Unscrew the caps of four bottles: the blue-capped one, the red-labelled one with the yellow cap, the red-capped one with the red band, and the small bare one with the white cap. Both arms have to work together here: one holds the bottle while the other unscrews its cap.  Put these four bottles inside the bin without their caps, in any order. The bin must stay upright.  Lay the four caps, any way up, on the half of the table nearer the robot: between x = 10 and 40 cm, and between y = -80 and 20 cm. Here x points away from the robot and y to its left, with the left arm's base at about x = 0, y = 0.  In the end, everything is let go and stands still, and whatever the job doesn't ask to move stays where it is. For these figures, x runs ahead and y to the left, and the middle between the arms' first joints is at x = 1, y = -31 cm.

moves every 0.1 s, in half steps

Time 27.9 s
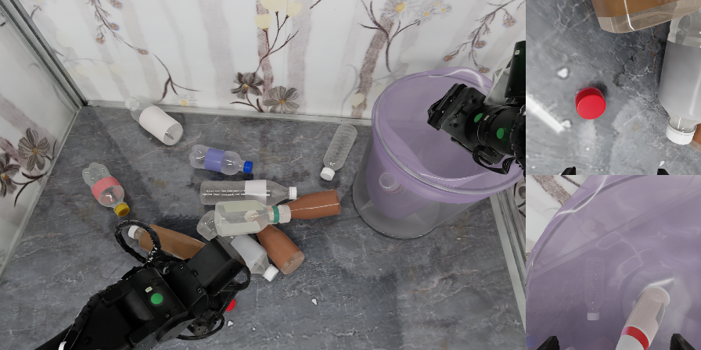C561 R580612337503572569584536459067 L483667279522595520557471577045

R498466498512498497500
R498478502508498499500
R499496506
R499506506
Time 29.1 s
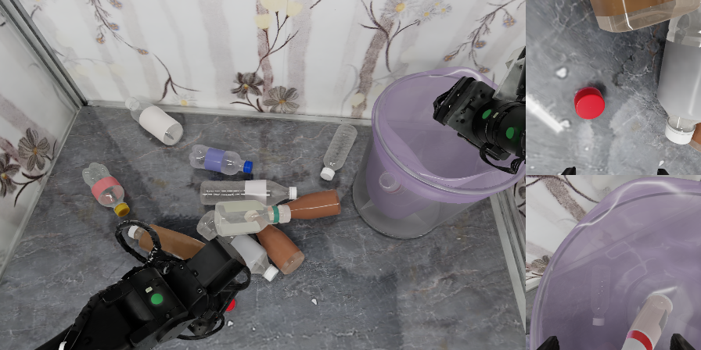C561 R579607337504568573585537462067 L484667279523595520557470577045

R500508502
R500506502
hold
hold
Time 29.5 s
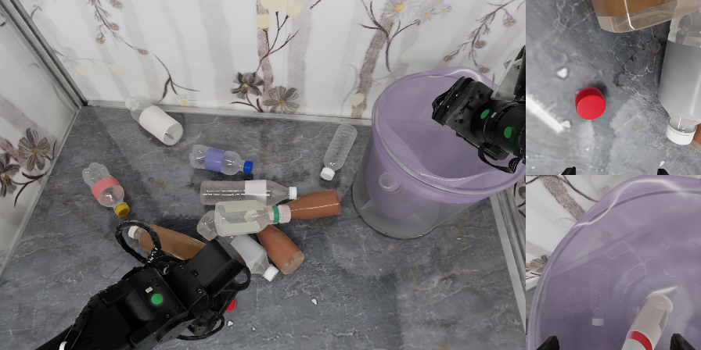C561 R579608337503569573585536462067 L483667279523595520557471577045

hold
hold
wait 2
R490512471488508483500
R479526444478516468500
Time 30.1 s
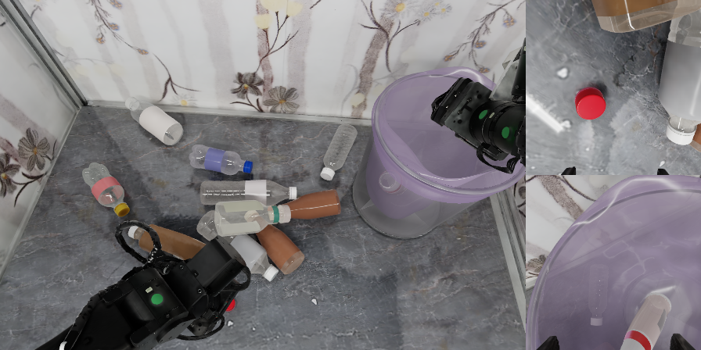C561 R578609336506570571585533460067 L483667279523595520557471577045

R425526424473506459493
R384518409473496457493
R356500421485484459490
R347494436494476463494
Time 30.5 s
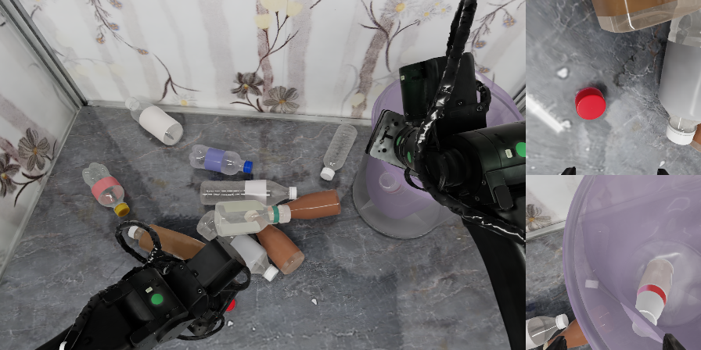C561 R553616328513577563594511467057 L483667279523595520557471577045

R373536467490476463492
R401582494484478464495
R439638527473482461500
R464674549465486458500
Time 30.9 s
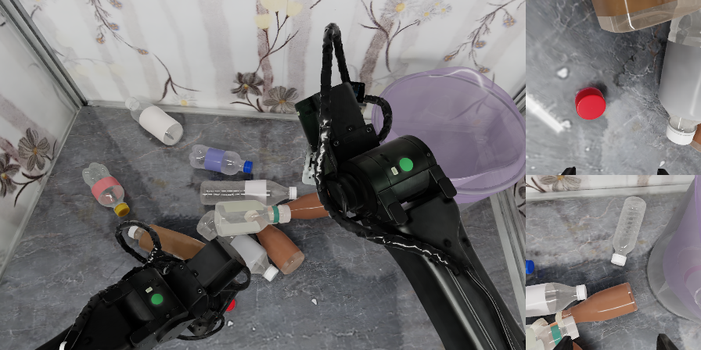C561 R533627327514580558598496482051 L483667279523595520557471577045

R468674570474488465500
R462654585487488475500
R489606560494492483500
R514568533494498487500
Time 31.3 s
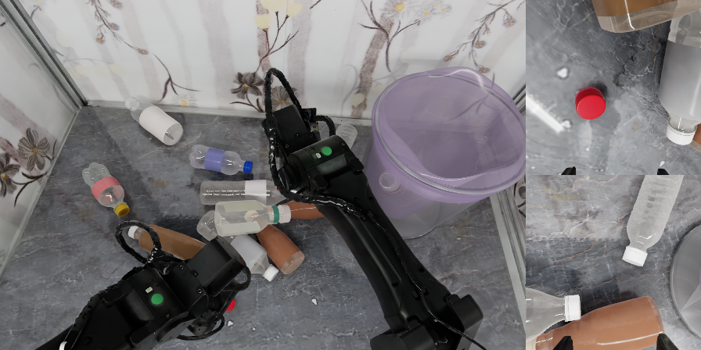C561 R528656337520585548598483489051 L483667279523595520557471577045

R523522509499500488500
R520506502499500490500
R522508499499502490500
R522508497497502490500
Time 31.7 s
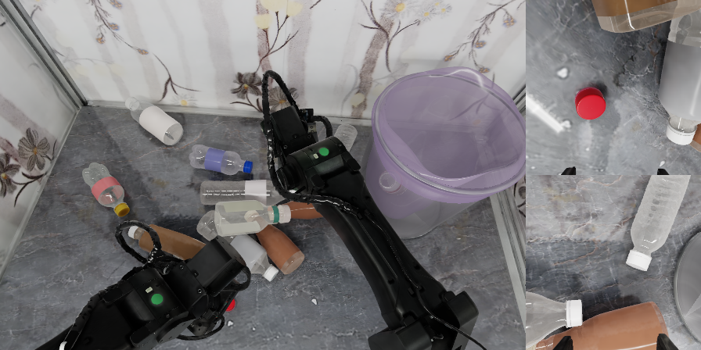C561 R527656339520585549598483490051 L483667279523595520557471577045

R522508495497502490500
R522508495497502490500
R522508495497502492500
R516502496499502494500
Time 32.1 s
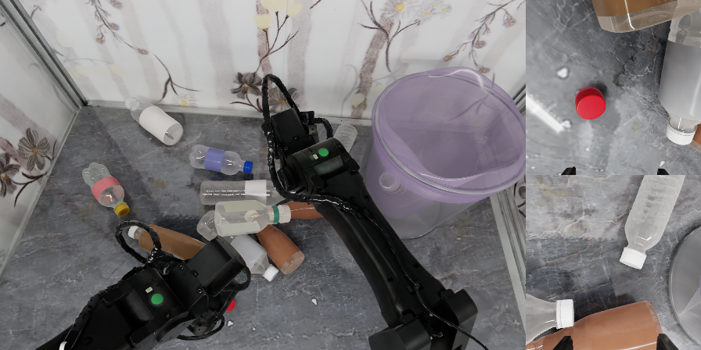C561 R530658338523585547597479490051 L483667279523595520557471577045

R508494499
R502488500
R498486500
R498486500
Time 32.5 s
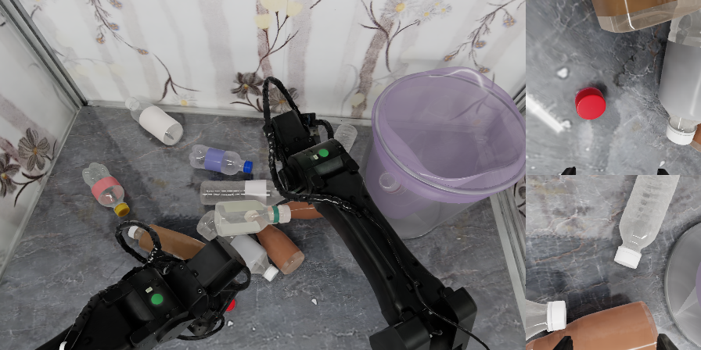C561 R531659338525585547597477490051 L483667279523595520557471577045

R498484498
R498486498
R498486500
R498486498
R498490498
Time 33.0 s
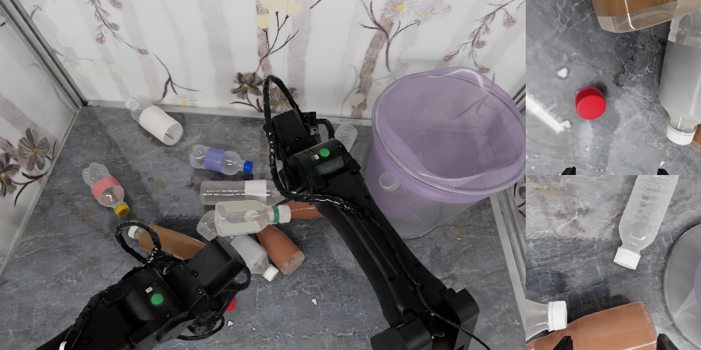C561 R531658338524585547597478489051 L483667279523595520557471577045

R498494498
hold
hold
R498506500
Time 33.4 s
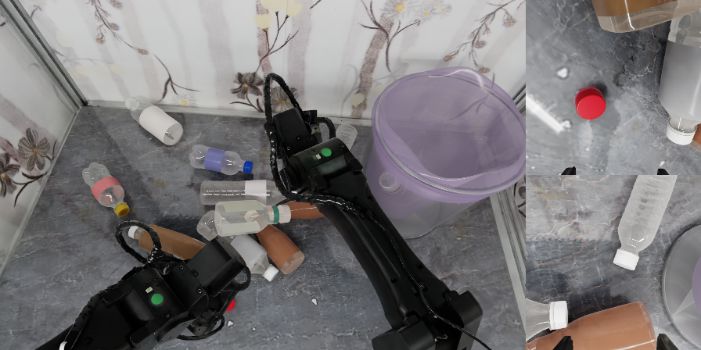C561 R531657338524584548597478489051 L483667279523595520557471577045

R498504500
R500504500
R500504500
R500504500
R498504500
R498504500
hold
R512528515498502500500
R522550530
R531574543498504500500
R528574535
R527592537494502499500
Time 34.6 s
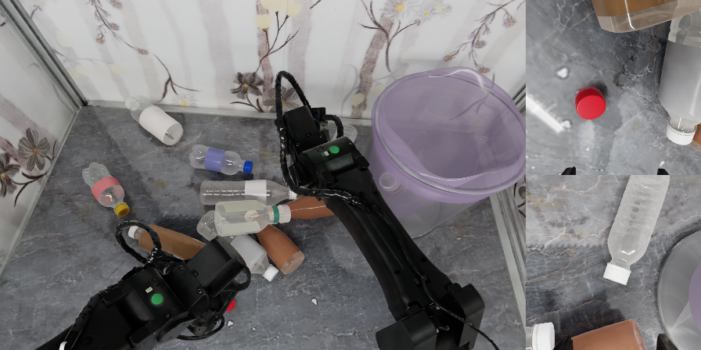C561 R535660343525583549597479486051 L483667279523595520557471577045

R521602540494500499500
R519608544494500501500
R518596536494500501500
R518590530494500501500
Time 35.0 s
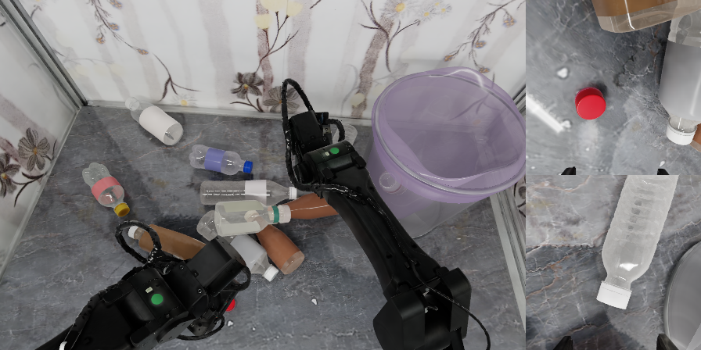C561 R539670348527583548596478485051 L483667279523595520557471577045

R511576527
R507572525494498503500
R509574521494496501500
R509566521494498503500
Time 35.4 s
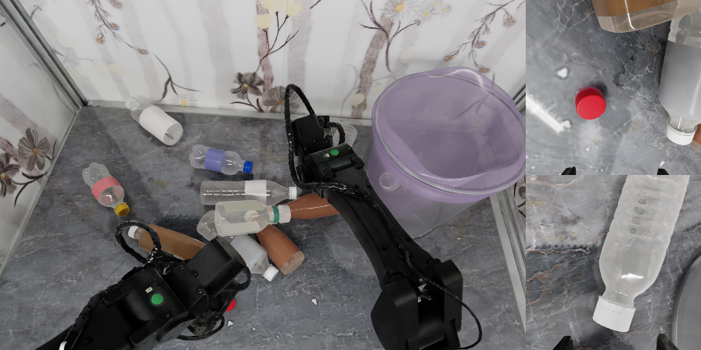C561 R541676351527584548596478485051 L483667279523595520557471577045

R506554519
R506552515
R504550516
R504550516
